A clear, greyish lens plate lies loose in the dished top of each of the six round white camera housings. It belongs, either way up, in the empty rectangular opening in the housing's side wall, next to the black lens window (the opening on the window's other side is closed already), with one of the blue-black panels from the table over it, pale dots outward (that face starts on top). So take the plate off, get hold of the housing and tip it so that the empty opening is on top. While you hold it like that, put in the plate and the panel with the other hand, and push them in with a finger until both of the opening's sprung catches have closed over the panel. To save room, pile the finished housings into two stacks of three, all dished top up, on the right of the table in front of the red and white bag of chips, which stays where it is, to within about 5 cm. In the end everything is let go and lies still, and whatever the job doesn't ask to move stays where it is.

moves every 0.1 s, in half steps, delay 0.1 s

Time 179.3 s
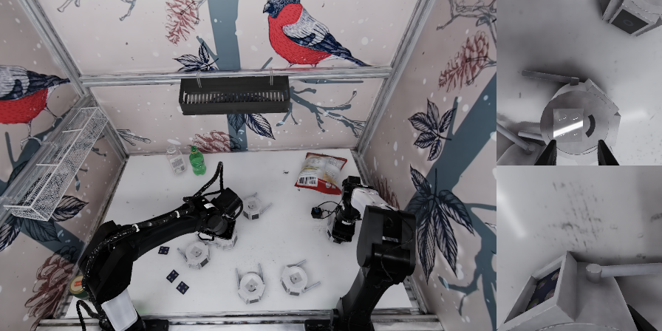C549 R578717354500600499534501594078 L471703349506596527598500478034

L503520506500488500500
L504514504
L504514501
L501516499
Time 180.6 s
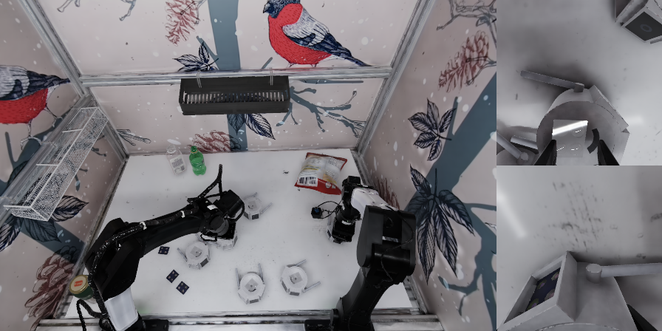C549 R578717354500600499534501594078 L471707350504596528599500485034

hold
L501506499
L501514499
L501518499
L503516500
L503514500
L503514500
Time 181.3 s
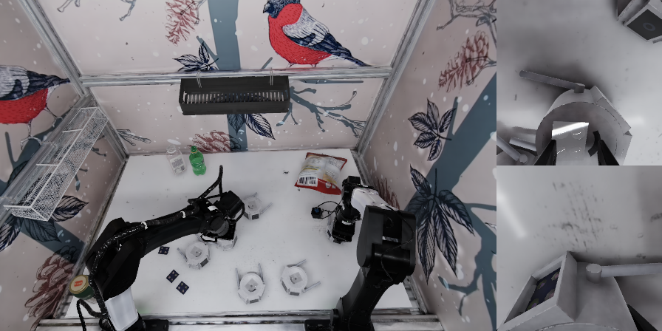C549 R578717354500600499534501594078 L471708350504596528599500485034

L501514499
L503514500
L501514499
L501514499
L501514499
L501514499
R500502500499498499518 L504514499500502506500
R500500500499498499518 L507514499500502511500
R500500500499498499514 L507514499501502510500
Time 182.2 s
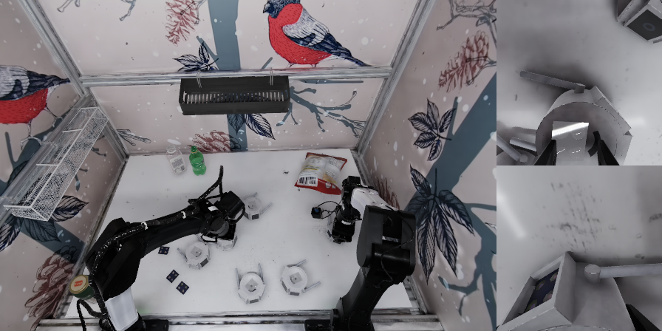C549 R578718355500600499534501594087 L471708350503596529599502485034

R501496496 L504514499499500507500
R501496496 L504512499496500501488
R501496496 L504512499494500500488
R501496496 L507512496494500500493
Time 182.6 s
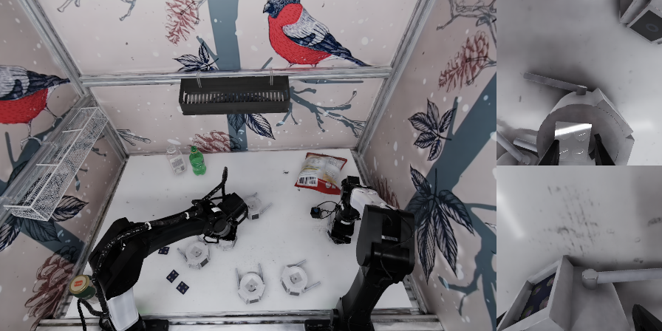C549 R578718355500600499534501594094 L471708350498595531599507485026

R501496496 L508510494494500497500
R501496496 L508512494494500497500
R501496499 L508512494494502497500
R500496500 L508512494493502496500
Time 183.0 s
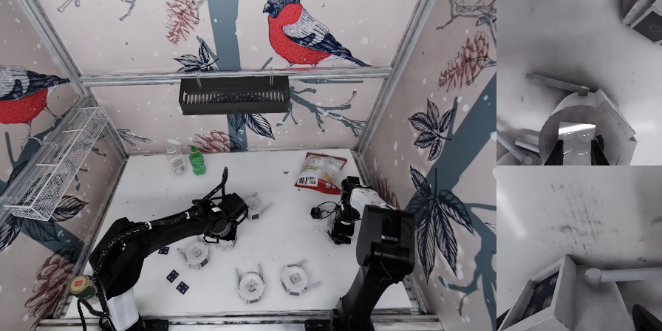C549 R578718354500600498534501594094 L471708350498595531599507485023

R501496501 L508512494494502497500
R500496503 L508512494494502497500
R501496504 L508512494494502497500
R501496504 L508512494493502496500
R501496504 L508512494494502497500
R501496504 L510512493494502497500
R501496504 L510512493494502497500
R501496504 L508512494493502496500
R500496503 L508512494493502496500
L508512494494502497500
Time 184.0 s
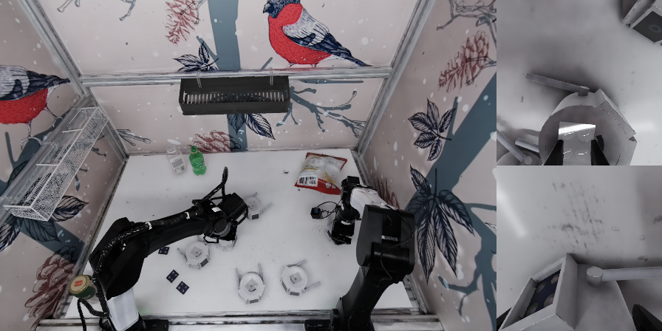C549 R578718354501600498534502594094 L471708350498595531599507485023

L510512493494502497500
L510512493494502497500
L507508496493502490512
L506506494491502486512
L503506494493502487507
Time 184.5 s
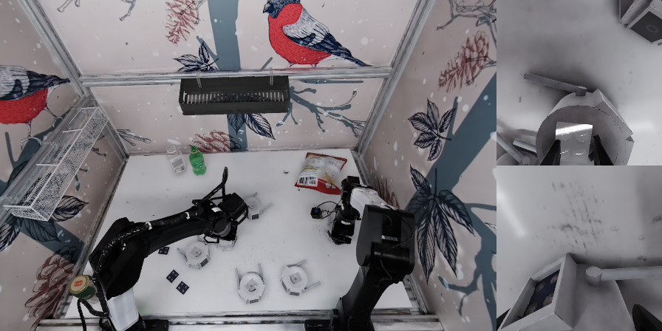C549 R578718354501600498534502594094 L472708350500595531599505485031

L499506493493500490500
L497494492491502494500
L497482492491502497500
L494464489494502497500
